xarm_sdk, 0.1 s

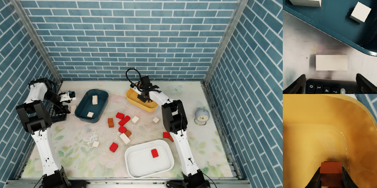R 581 -75 31, 54 21 -81, 75 -55 36, 30. L 459 408 58, 9 -40 -91, -97 -26 1, 86. Camera -133 -62 901, 64 -1 -77, 0 -100 1
right.set_servo_cartesian([580.9, -74.9, 30.9, 156.1, -27.2, 64.9])
right.set_gripper_position(276)
left.set_servo_cartesian([459.0, 408.5, 57.5, 179.1, -24.1, -74.7])
left.set_gripper_position(777)

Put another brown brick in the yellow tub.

right.set_servo_cartesian([588.7, -73.2, 39.8, 155.0, -28.7, 66.0])
right.set_gripper_position(147)
left.set_gripper_position(783)
